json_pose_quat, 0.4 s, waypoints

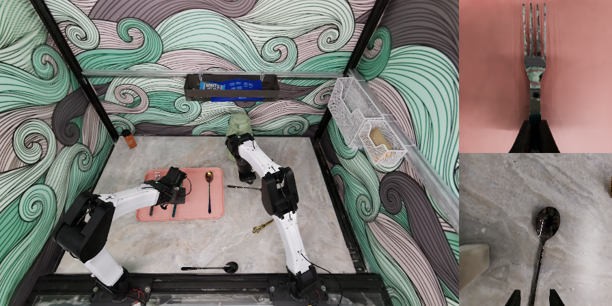R 411 -160 72, 0 -27 -96, -100 -5 1, 33. L 347 164 35, 45 1 -89, -1 -100 -2, 11. Camera -116 -58 877, 65 -1 -76, -1 -100 1
{"right": {"position": [0.411, -0.160, 0.072], "rotation": [0.098, 0.720, -0.681, 0.094], "gripper": 0.033}, "left": {"position": [0.347, 0.164, 0.035], "rotation": [0.008, -0.973, 0.007, -0.231], "gripper": 0.011}}

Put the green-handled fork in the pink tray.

{"left": {"position": [0.364, 0.169, 0.031], "rotation": [0.011, -0.962, -0.020, -0.272], "gripper": 0.000}}
